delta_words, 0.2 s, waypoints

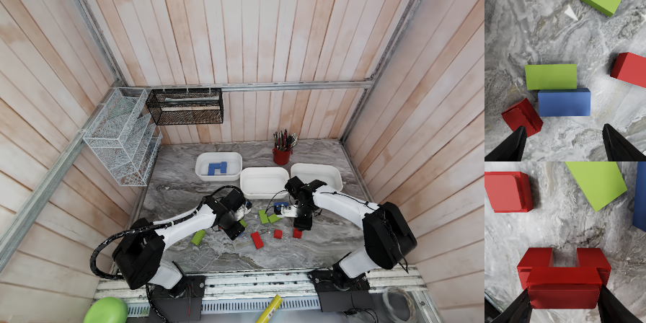R 228 836 342, 2 100 -2, 22 2 98, 63. L -56 831 324, 18 97 15, 64 0 -77, 76. Camera 897, -2 78 63, 100 2 0

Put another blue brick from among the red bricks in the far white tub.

R open 14 L right 7 down 26 away 7 tipaway 1 ccw 1 open 1
